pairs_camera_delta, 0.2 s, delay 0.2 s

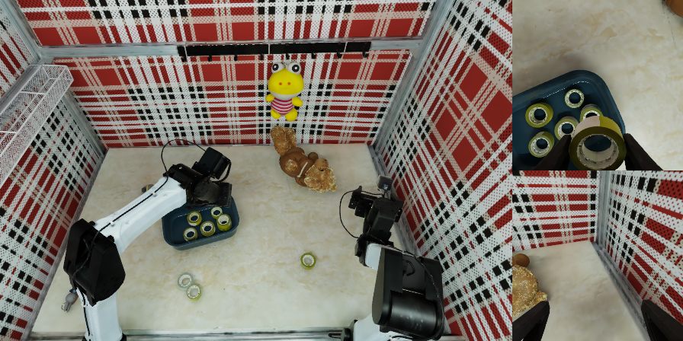R 370 70 906, 33 -56 76, 94 23 -25, 86. L -111 84 900, 17 25 95, 98 4 -18, 47. Camera 904, -1 -63 -78

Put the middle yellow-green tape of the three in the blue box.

R: position x=+0 y=+0 z=+0 | L: position x=-27 y=+21 z=+76 rotation rx=-7.6 ry=-10.3 rz=-5.2 grip=-19
